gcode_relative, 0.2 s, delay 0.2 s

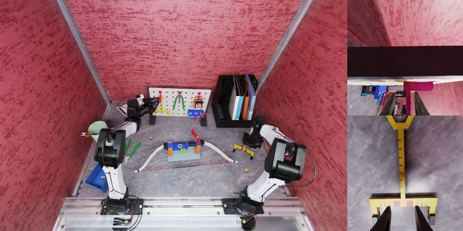R 327 -422 52, 13 -8 -99, -47 -88 1, 32. L 539 149 237, 71 -70 -1, 0 -1 100, 27. Camera -111 64 879, 63 -2 -77, -1 -100 2

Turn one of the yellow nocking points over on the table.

T1 G91 G1 X0.0 Y0.0 Z0.0 A0.0 B0.0 C0.0 S31.7
T2 G91 G1 X-13.3 Y10.7 Z-8.7 A0.6 B4.5 C1.7 S27.6
